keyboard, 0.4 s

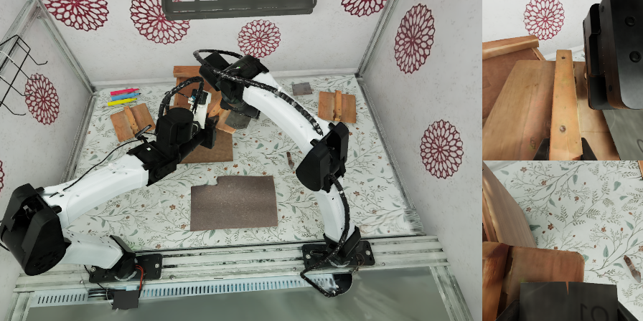R 3 617 574, 15 83 54, 94 6 -35, 63. L -93 611 521, 41 34 84, 90 -1 -44, 19. Camera 861, -2 85 53, 100 2 0

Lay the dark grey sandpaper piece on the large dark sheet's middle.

R> d9 r22 s7 i1 q4 l1 x6 L> x19
